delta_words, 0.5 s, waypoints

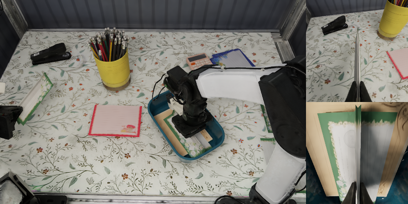R 104 673 354, 3 100 -2, 85 -1 52, 5. L -392 561 372, 24 50 83, 96 -1 -28, 4. Camera 704, -1 82 58, 100 2 0

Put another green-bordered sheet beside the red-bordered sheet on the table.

R left 2 up 75 tipaway 1 tipleft 1 close 5 L right 0 tipaway 0 close 4
